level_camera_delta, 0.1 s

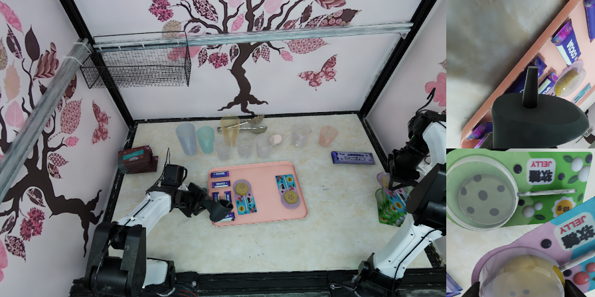R 528 740 411, -6 99 -13, -38 -14 -91, 63. L -104 820 383, 57 78 26, 47 -57 68, 33. Camera 886, -4 79 61, 100 5 0

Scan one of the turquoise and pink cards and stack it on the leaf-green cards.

R510499497499502495494 L500500500500500500467
